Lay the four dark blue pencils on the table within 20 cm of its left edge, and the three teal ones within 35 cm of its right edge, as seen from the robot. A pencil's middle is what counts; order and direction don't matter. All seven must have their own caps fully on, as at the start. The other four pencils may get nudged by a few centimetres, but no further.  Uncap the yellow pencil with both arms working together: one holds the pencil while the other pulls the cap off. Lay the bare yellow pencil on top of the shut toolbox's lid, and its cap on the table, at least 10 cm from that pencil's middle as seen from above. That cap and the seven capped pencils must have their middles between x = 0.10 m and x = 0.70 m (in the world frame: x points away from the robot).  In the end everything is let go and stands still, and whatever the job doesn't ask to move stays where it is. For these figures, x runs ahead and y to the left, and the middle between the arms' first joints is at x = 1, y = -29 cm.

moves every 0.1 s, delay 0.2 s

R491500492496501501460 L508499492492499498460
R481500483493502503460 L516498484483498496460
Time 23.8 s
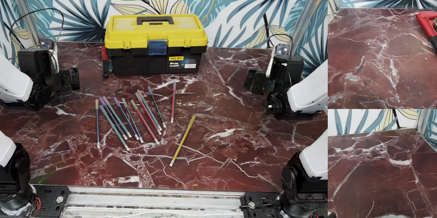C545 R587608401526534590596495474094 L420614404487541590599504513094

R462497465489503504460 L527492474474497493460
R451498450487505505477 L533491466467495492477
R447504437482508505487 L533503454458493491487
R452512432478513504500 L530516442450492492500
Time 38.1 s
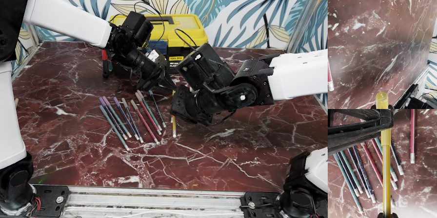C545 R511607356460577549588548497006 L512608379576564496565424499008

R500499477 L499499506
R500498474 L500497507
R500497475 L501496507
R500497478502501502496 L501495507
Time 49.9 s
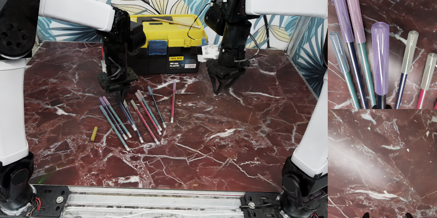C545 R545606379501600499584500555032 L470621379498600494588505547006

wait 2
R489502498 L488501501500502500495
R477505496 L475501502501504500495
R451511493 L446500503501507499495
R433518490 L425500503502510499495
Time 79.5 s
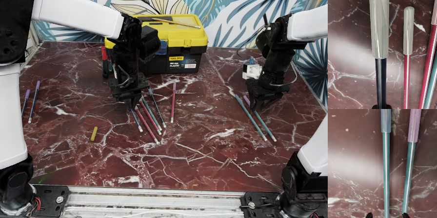C545 R574621376501600499597500524026 L479620373501600499592500540006

R422504509498495500500 L421501522499508500495
R421508507497497499500 L419502522499512500495
R423509505496499498486 L423503522499514500495
R423507506496499498486 L424504521499516500495
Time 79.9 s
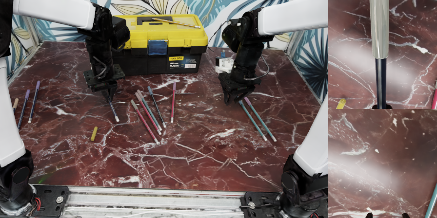C545 R552619380499600502594500534026 L459619381501600499591500542006

R424507506497499497492 L424504521499516500495
R424508505497498497500 L424503523499516499495
R426511503496498496500 L425506526498516499495
R427514503496498496500 L425513525497515499495
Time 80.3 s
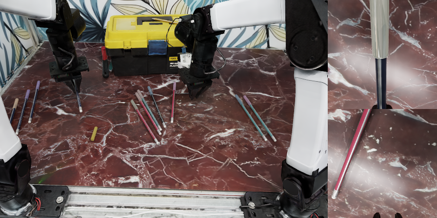C545 R524618385498600502592501540013 L433618389500600500593500537006

R441519501496499495500 L437521519496514499495
R454524498495500494500 L448527514496513499495
R474530495495501493500 L468535509497511498495
R485535495495502494500 L479540507498509498495
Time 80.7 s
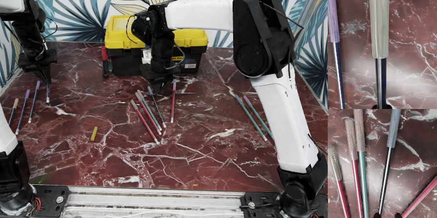C545 R496620390496600503589503545013 L406620399499600500595501530006

R497534493496501494500 L490536505499506498495
R501529495497501495500 L494531505500504498495
R500522497498500496500 L497524502500503498495
R501520497498500496500 L498520500
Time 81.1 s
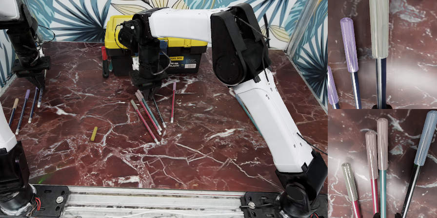C545 R492625389498600500590502543013 L402626400500600498597501525006

R502520496498499496500 L499518498
R501519496498499496500 L499517497
R501518497498499496500 L499517497
R501518496498499496500 L499517497
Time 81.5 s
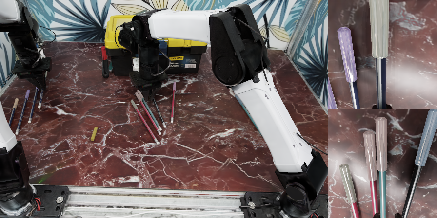C545 R492626389499600499590502543013 L401628401499600499597501523006

R501515497499499497500 L499514497
R500508499 L499509498
R500502500 L500503500
hold
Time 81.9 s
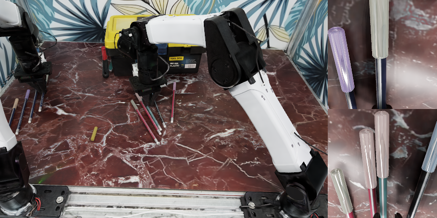C545 R492630388501600498590500543013 L401632400501600497597499523006

R502501499
R502501499
hold
hold
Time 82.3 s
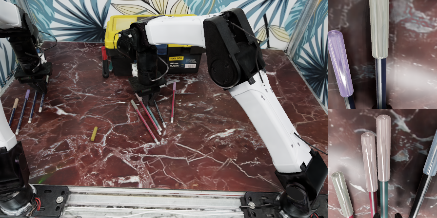C545 R492630389501600499590500543013 L401632401501600498597499522006

hold
hold
hold
R500500500 L500487499500500500521
R500502501 L500475499500500501521
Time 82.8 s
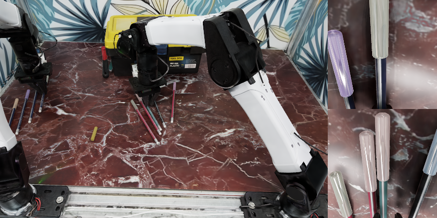C545 R492631388501600498590500543013 L401632401502600498597499522006

R501504500499500499500 L500449495500500501516
R501506500 L499423491
R501508500 L498419489503500501500
R502511499498500498500 L499428484
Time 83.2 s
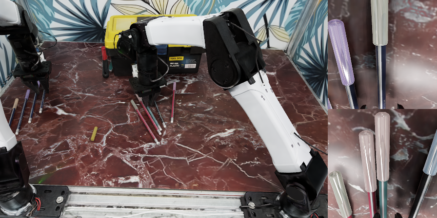C545 R492631388501600498590499543013 L401625400502600496597499522025

R502513499498500498500 L500457483500500500524
R502513498497500497500 L502479486497500499524
R502510499 L502489492498500500513
R501506500 L501489497
